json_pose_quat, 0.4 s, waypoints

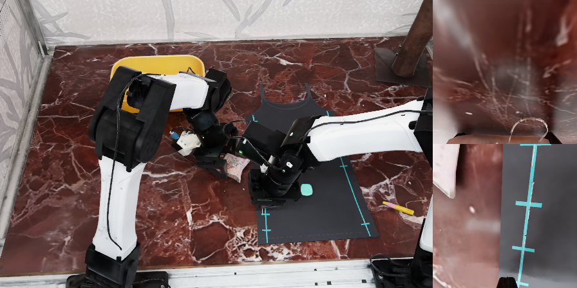R 171 0 30, 7 18 -98, 3 -98 -18, 1. L 290 72 14, -15 -35 -92, 92 -40 0, 60. Camera -315 130 883, 61 -3 -79, -5 -100 0
{"right": {"position": [0.171, 0.000, 0.030], "rotation": [0.092, -0.995, -0.011, -0.037], "gripper": 0.001}, "left": {"position": [0.290, 0.072, 0.014], "rotation": [0.107, 0.820, 0.539, -0.162], "gripper": 0.060}}

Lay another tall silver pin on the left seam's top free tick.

{"right": {"position": [0.168, -0.009, 0.022], "rotation": [0.079, -0.996, -0.011, -0.028], "gripper": 0.000}, "left": {"gripper": 0.042}}
